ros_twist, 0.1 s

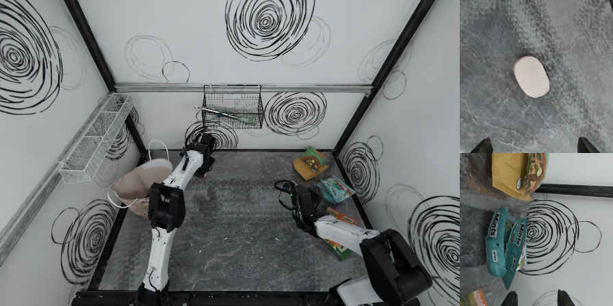R 379 -304 152, 73 -61 -32, 25 -19 95, 31. L 525 192 111, 36 11 -93, 83 -48 27, 68. Camera -75 64 892, 67 0 -74, 0 -100 1

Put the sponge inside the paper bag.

right_twist: {linear: {x: 0.000, y: 0.000, z: 0.000}, angular: {x: 0.00, y: 0.00, z: 0.00}}
right_gripper: {position: 0.031}
left_twist: {linear: {x: 0.013, y: 0.005, z: -0.038}, angular: {x: -0.07, y: 0.00, z: 0.24}}
left_gripper: {position: 0.068}
